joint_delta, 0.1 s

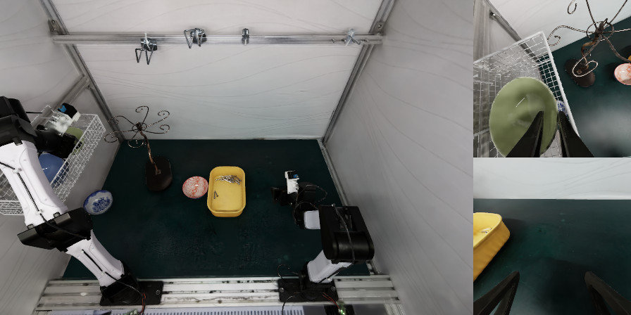R joints -2 92 25 38 -19 -1, 388 -267 65, 84 29 -45, 26 -96 -13, 94. L joints 33 108 147 -92 22 49, 366 471 382, 67 -1 -74, -29 -92 -26, 20. Camera -136 -46 883, 65 -2 -76, -2 -100 1

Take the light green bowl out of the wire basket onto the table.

L493492462512486502497
